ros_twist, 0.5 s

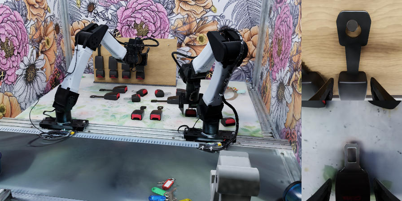R 203 -221 19, 37 3 -93, 9 -100 0, 67. L 558 90 163, 97 2 -25, 2 -100 -2, 59. Camera -1079 -254 595, 91 16 -38, 17 -99 0

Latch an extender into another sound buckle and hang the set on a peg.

right_twist: {linear: {x: -0.010, y: -0.001, z: -0.002}, angular: {x: 0.03, y: -0.39, z: 0.00}}
right_gripper: {position: 0.068}
left_twist: {linear: {x: -0.231, y: -0.020, z: -0.033}, angular: {x: 0.00, y: 0.76, z: -0.03}}
left_gripper: {position: 0.060}
